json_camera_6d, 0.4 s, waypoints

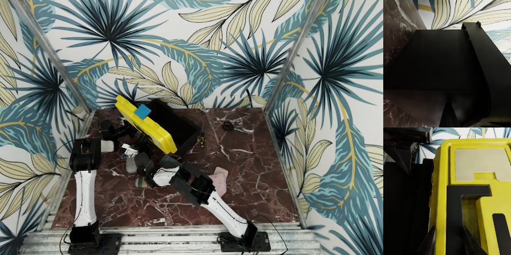R -229 39 925, -10 -84 54, -11 -53 -84, 33. L -283 -20 1076, 88 -37 29, 0 -62 -79, 0. Camera 925, 0 -60 -80
{"right": {"position": [-0.229, 0.039, 0.925], "rotation": [-0.989, 0.140, 0.036, -0.105, -0.527, -0.843], "gripper": 0.033}, "left": {"position": [-0.283, -0.020, 1.076], "rotation": [-0.474, -0.693, 0.544, -0.002, -0.617, -0.787], "gripper": 0.000}}

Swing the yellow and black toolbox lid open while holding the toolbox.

{"right": {"position": [-0.229, 0.039, 0.925], "rotation": [-0.989, 0.140, 0.035, -0.105, -0.527, -0.843], "gripper": 0.023}, "left": {"position": [-0.283, -0.020, 1.076], "rotation": [-0.474, -0.693, 0.543, -0.002, -0.616, -0.787], "gripper": 0.000}}
